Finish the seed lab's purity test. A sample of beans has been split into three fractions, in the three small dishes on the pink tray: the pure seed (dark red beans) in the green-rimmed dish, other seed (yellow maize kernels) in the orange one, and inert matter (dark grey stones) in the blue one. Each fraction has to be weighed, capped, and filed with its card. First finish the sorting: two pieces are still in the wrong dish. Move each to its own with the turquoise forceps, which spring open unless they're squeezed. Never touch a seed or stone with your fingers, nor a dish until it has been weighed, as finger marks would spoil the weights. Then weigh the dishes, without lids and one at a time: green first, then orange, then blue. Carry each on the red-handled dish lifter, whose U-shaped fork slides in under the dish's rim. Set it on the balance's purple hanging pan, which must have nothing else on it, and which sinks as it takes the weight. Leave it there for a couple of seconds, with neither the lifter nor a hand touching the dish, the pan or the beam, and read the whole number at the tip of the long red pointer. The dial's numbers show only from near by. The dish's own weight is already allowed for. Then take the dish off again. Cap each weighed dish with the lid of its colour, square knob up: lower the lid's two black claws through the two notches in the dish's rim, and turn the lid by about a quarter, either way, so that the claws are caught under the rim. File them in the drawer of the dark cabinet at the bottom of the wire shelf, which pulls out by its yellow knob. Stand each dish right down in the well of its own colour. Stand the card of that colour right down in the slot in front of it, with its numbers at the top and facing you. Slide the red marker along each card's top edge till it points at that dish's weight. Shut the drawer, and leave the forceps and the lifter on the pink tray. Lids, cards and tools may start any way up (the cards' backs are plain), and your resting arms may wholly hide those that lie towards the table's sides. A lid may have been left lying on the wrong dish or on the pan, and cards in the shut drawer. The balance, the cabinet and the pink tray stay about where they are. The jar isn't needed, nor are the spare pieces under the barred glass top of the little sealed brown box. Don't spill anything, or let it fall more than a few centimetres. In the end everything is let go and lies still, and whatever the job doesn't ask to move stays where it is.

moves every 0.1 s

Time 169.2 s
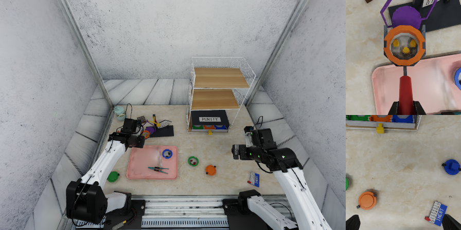C549 R583667340501584555600499500093 L449688365509587548598499482014

L499505491
L499505491
L499505491
L499503492
L500501495
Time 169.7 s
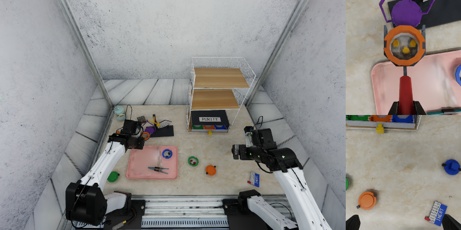C549 R583667340501584555600499500093 L449689363509588547598499482014

L500500498
hold
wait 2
L513492491500504500490
L525483482500507500490
L538484472500513500490
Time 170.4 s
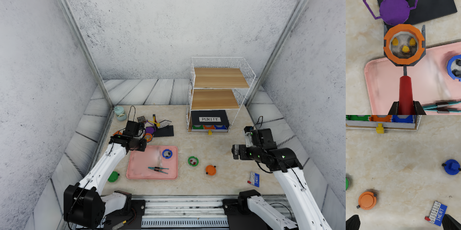C549 R583667340501584555600499500093 L455688358512588545597499475014

L542487469501514500490
L543493468501517500490
L543499468500518500490
L541506467499520501490
L542509467499521501490
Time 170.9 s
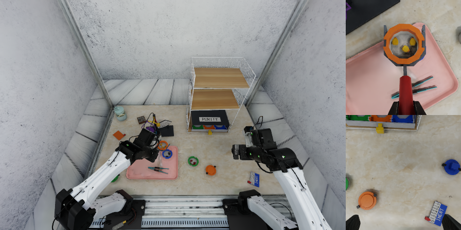C549 R583667340501584555600499500093 L474686344526588540585499447014

L543509467500523501490
L544507468501524500490
L546507471502524499490
L549508472502525499490
L550511472501524499490
